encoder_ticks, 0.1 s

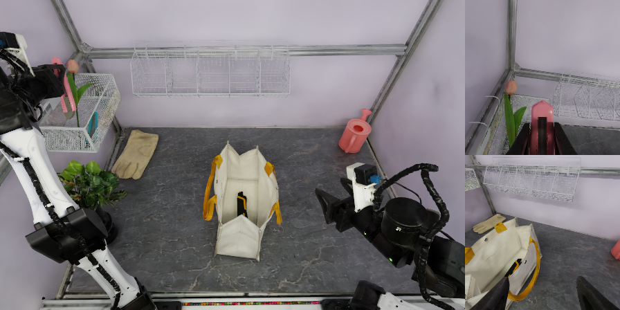R joints 52 37 59 -39 27 8, 201 -176 355, 89 38 -26, 39 -92 -2, 69. L joints 34 110 138 -39 38 -4, 471 499 496, 99 -7 -15, -4 -98 18, 25. Camera -115 59 866, 63 -1 -77, -1 -100 0
2644,2464,2718,1600,2357,2143,69,2434,3294,3620,1610,2480,1999,25

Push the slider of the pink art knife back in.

2644,2464,2718,1600,2357,2143,70,2418,3367,3667,1477,2477,2045,0
